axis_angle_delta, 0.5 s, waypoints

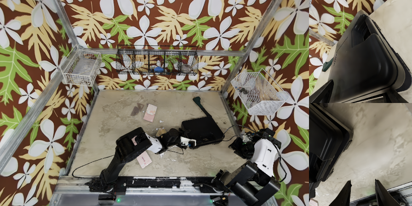R 169 -407 118, 27 13 -95, -64 -72 -28, 39. L 267 -177 70, 36 -87 -33, -72 -4 -69, 77. Camera -103 56 882, 63 0 -78, 1 -100 1

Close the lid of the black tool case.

right position: 0.0 0.0 0.0; rotation: 0.04 -0.99 0.11 0.1; gripper: 4.0
left position: -2.4 5.0 4.4; rotation: 0.42 0.34 0.84 0.4; gripper: 7.8
